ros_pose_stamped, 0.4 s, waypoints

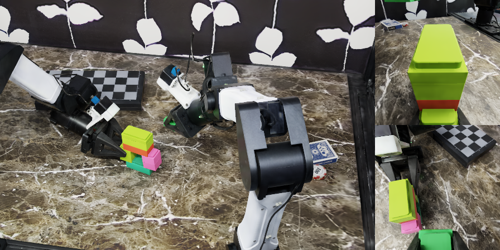R 314 -96 141, 36 68 -64, 88 -47 -1, 31. L 305 21 44, -28 -93 -25, -96 28 1, 31. Camera -565 -276 937, 73 12 -67, 16 -99 0
right_pose: {position: {x: 0.3144, y: -0.0958, z: 0.1408}, orientation: {x: -0.778, y: -0.464, z: -0.362, w: 0.222}}
right_gripper: {position: 0.0309}
left_pose: {position: {x: 0.3048, y: 0.0212, z: 0.0438}, orientation: {x: 0.477, y: -0.632, z: 0.363, w: 0.492}}
left_gripper: {position: 0.0308}

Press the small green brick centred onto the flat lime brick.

right_pose: {position: {x: 0.2899, y: -0.0340, z: 0.1764}, orientation: {x: -0.735, y: -0.530, z: -0.344, w: 0.246}}
right_gripper: {position: 0.0001}
left_pose: {position: {x: 0.3030, y: 0.0193, z: 0.0422}, orientation: {x: 0.477, y: -0.635, z: 0.359, w: 0.490}}
left_gripper: {position: 0.0000}
